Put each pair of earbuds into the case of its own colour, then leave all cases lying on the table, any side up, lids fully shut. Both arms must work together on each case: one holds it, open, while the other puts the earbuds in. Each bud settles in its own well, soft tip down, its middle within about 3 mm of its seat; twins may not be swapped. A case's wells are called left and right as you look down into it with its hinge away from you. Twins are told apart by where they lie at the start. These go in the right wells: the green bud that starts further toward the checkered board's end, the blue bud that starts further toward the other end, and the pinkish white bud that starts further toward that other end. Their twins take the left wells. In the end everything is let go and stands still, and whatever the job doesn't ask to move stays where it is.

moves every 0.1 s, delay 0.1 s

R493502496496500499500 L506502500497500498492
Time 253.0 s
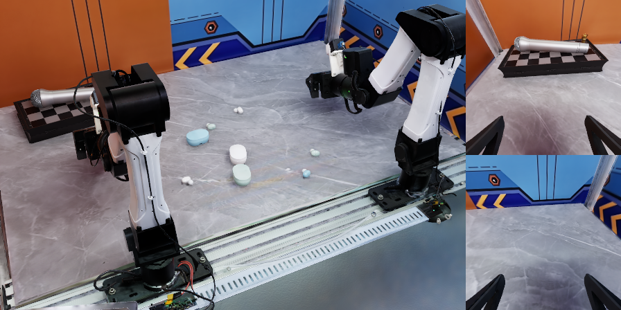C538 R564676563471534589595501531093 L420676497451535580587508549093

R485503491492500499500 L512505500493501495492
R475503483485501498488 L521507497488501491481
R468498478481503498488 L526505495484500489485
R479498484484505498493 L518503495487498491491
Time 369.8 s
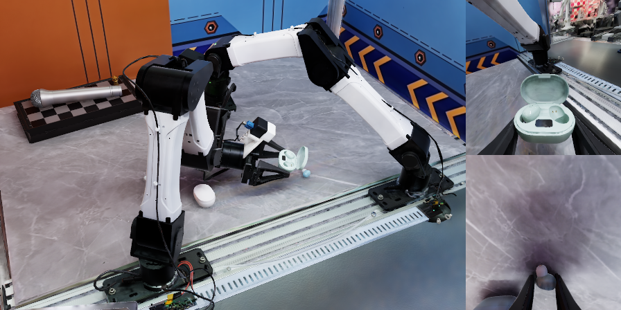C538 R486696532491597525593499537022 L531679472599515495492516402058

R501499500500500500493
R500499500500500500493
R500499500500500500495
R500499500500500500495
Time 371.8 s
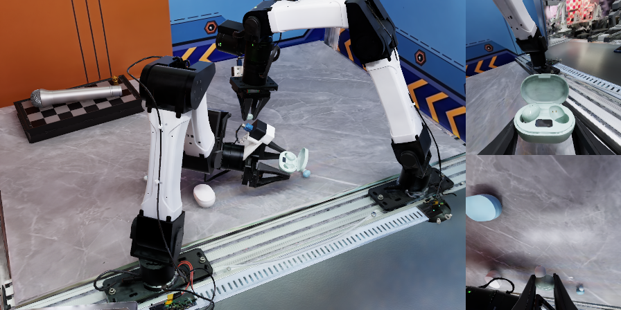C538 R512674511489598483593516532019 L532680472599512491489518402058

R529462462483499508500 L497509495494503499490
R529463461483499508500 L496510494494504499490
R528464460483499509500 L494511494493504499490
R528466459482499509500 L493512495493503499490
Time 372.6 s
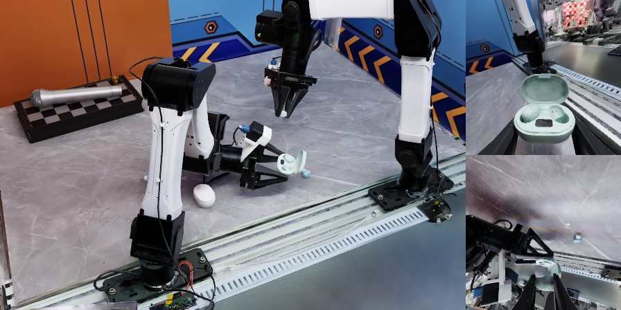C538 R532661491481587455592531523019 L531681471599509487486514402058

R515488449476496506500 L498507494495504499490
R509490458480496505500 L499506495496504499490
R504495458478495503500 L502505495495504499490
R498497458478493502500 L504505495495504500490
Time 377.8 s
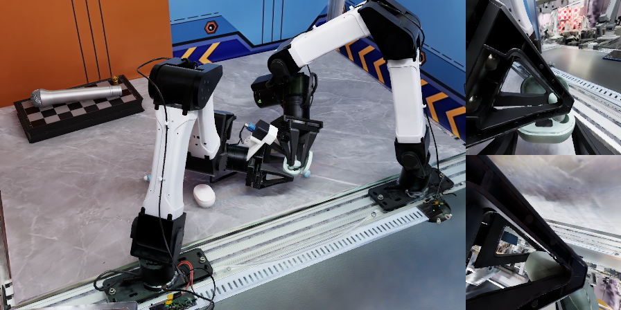C538 R535675466497561421592532522019 L535681471598508482482511402058

R500499500500500500514
R500499500500500500505
hold
R501499500500500499495
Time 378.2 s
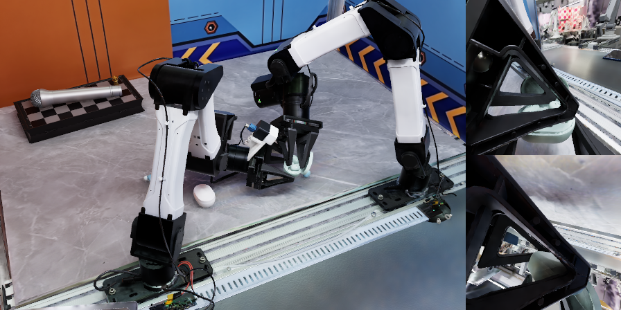C538 R535675466497561421592532521025 L535681471598508482481511402058

hold
hold
hold
R501496503500502499500
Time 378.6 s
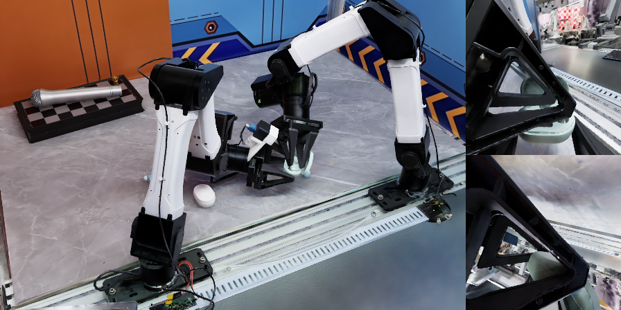C538 R535675466497561421592532521024 L535681471598508482481511402058

R501493506501504499500
R501488510502507499500
R501482513503510499500
R501477515504511499500
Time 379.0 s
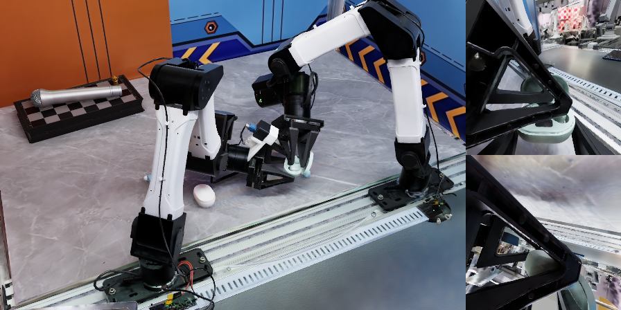C538 R536673468495562421595528516024 L535681471598508482481511402058

R501474515505511500500
R500474515505511499500
R500475516505512499500
R500481511504509500500
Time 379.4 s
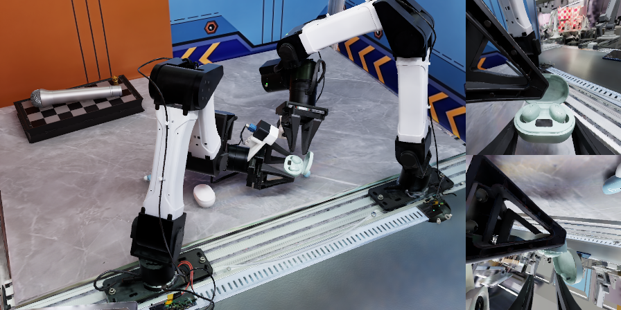C538 R536667472489564424596526508024 L535681470598508482481511402058

R500487507503505500500
R500492503502502501500
R499494503
R498494503502501503500
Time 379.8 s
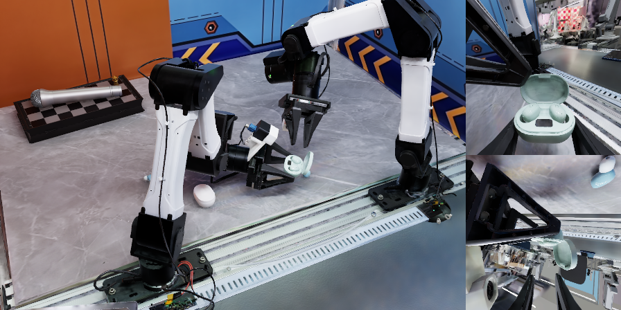C538 R537666473487565425597524504024 L535681470598508482481511402058

R498494503502501503500
R498494503502501503500
R498495502501501503500
R498497501
hold
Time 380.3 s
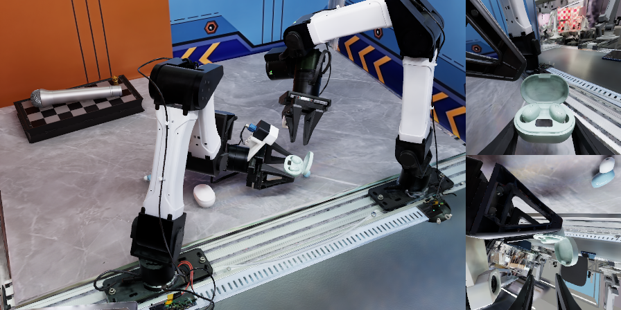C538 R536664474485566426597526504024 L535681470598508482481511402058

hold
hold
R499508499503500497495
R498517497506499494495
R498525497509499492493
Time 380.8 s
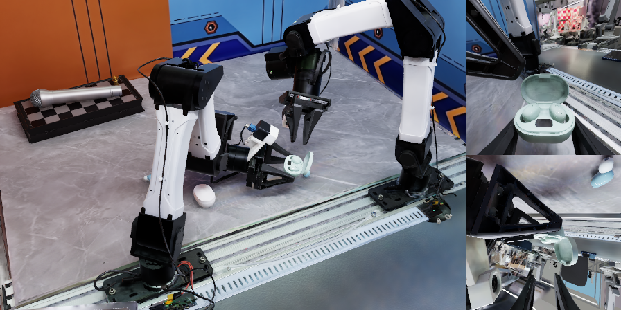C538 R536665474486567428597524503020 L535681470598508482481511402058

R499530496511499490493
R500530499508500492493
R500527503505501494494
R500523504503501496495
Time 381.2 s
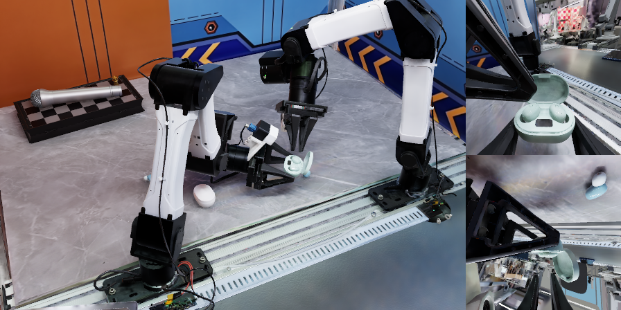C538 R535670473490574433598519505010 L535681470598508482481511402058

R501521502502500496500
R503520500501499496500
R504519499500499496500
R505517498500499497500
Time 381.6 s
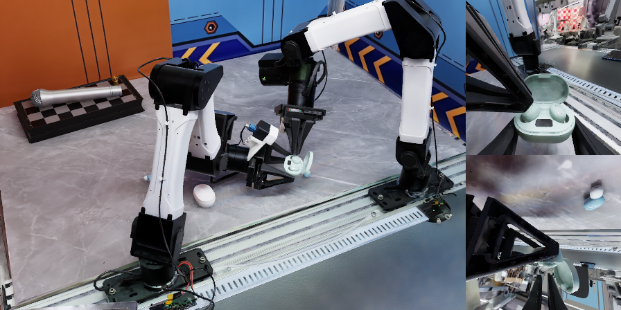C538 R535672474489575435598518505006 L535681470598508482481511402058

R506516497500499497500
R507514497500499497500
R507512497
R506509496
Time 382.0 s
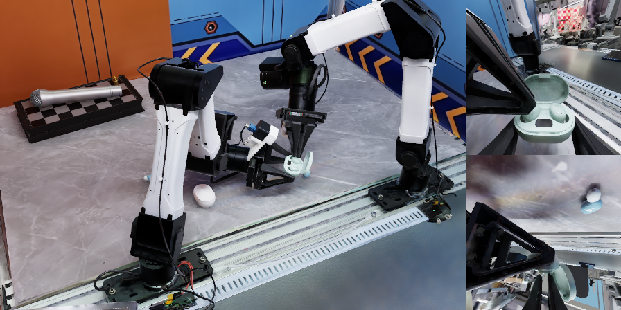C538 R536674473490575434598517505006 L535681470598508482481511402058

R505507494
R504505493
R504503492
R503499493
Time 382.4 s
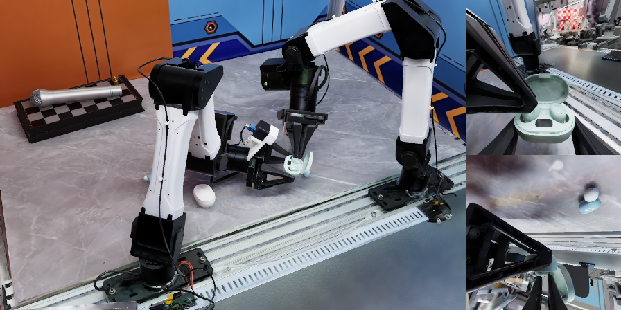C538 R536674473490575434599516505006 L535681470598508482481511402058

R503494494
R503491497499499501500
R502488499498500503500
R501481501496500507512
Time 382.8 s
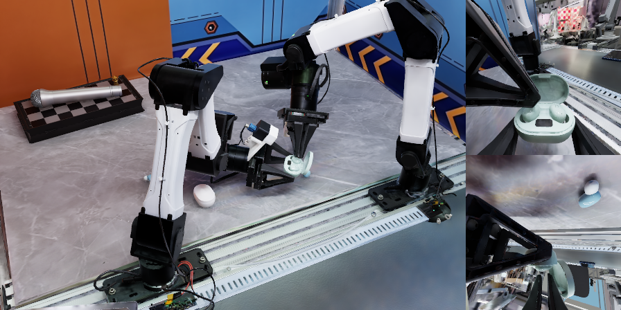C538 R537672472490575434598517504008 L535681470598508482481511402058

R500476502494501511512
R502476501494503511513
R505480498495505510507
R512489494498510505500
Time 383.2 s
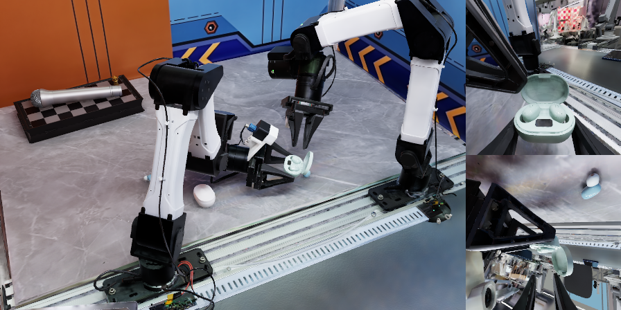C538 R537666474480572434596526500023 L535681470598508482481511402058

R518499491499514501500
R519505491501517497500
R516507494502519497500
R514509497503520496500
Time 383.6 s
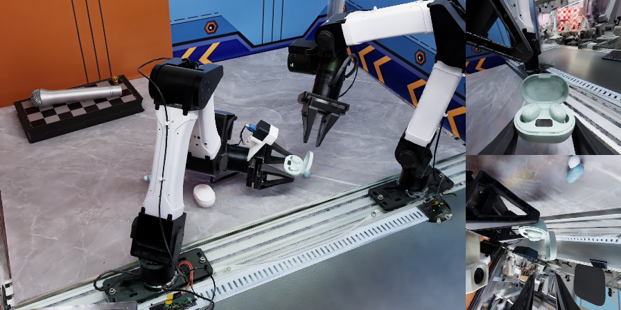C538 R545664471469573439595527484023 L535681470598508482481511402058

R515512499504521495500
R514513499504521494500
R513514499505521494500
R507513501503515495500
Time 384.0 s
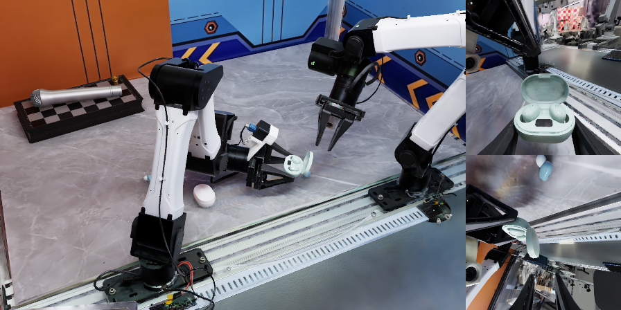C538 R550665469461576448591525468023 L535681470598508482481511402058

R502515501503513495500
R499518500503512495500
R499519499503511496500
R497517500504510497500
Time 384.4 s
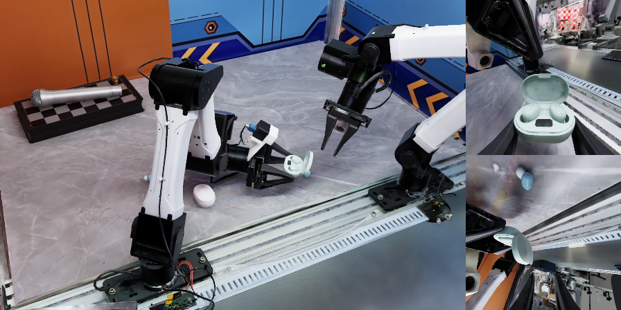C538 R552668468459579454588522458023 L535681470598508482481511402058

R495515502503509498500
R494516502503509498500
R495516502503509498500
R495513502503507499500
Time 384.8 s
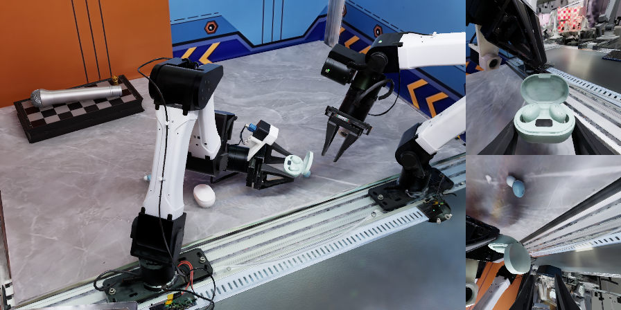C538 R552671467457580459585520451023 L535681470598508482481511402058

R494510503503505499500
R495508503503503500500
R495507503
R496507502
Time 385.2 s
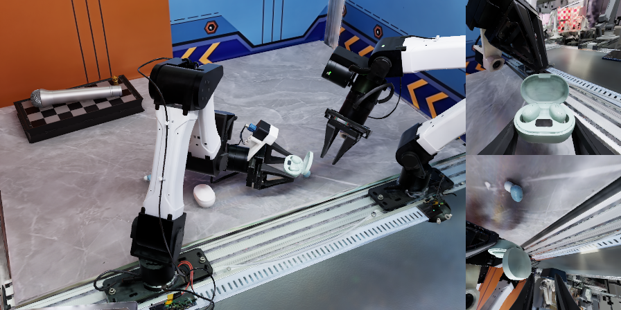C538 R552672467456581461583520448023 L535681470598508482481511402058

R497507502
R498506501
R498504501
R498502501
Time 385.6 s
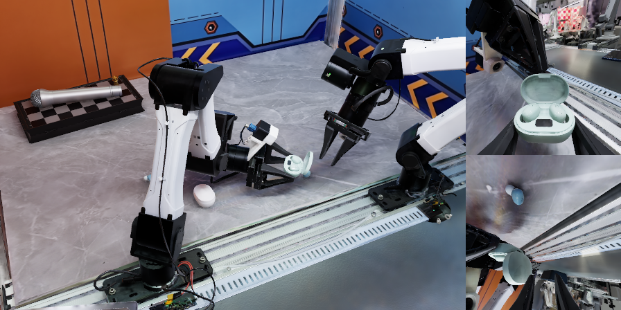C538 R551673467455581463583521448023 L535681470598508482481511402058

hold
hold
hold
hold
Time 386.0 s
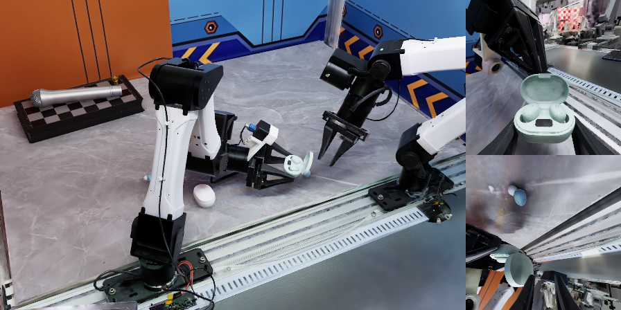C538 R551673468455582463583522448023 L535681470598508482481511402058

R497500500
R493499501
R486498502
R480494504
R475491506
R472488508501501504500
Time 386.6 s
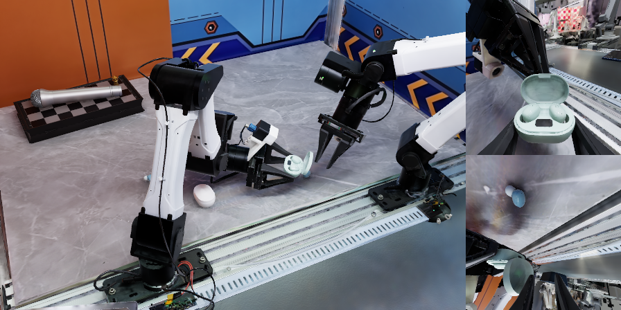C538 R548675468459583461584517448023 L535681470598508482481511402058

R478488506501501504500
R480490506501501504500
R482492505501500503500
R483493505501500503500
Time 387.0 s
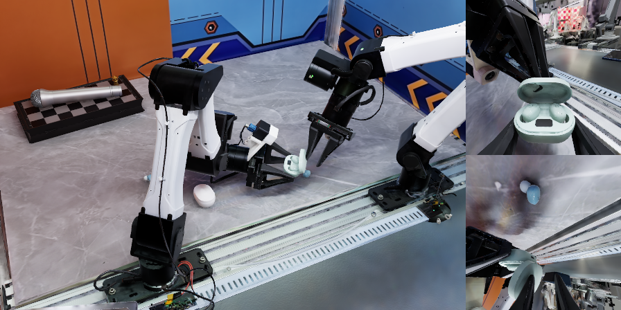C538 R543675469459583461584517448023 L535681471598508482481511402058

R484495505502500504500
R485496505502500505500
R485495505502501505500
R485498506502501505500
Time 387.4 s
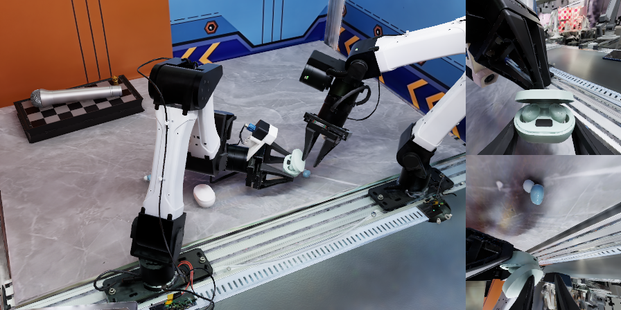C538 R542675469459583461584517448023 L535681471598508482482510402058

R486500506502501504500
R489500505501500503500
R490499505501500503500
R490498504502500504500 L501498500
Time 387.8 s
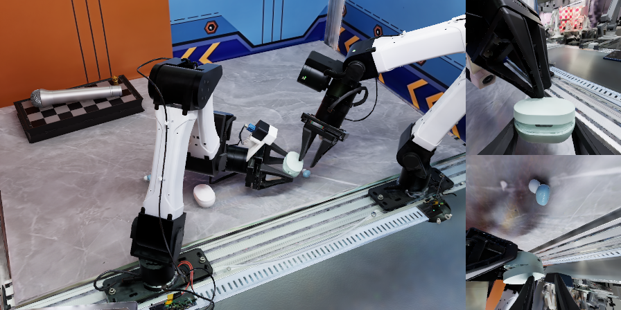C538 R541676469459582461584517448023 L534682471598509483482509402058

R490497505502501504500 L501497500
R490497505502501504500 L501497500
R490497505502500504500 L501497500
R491497505502500504500 L501497500
R491497504502500504500 L501497500
R491497504502500504500 L501496500
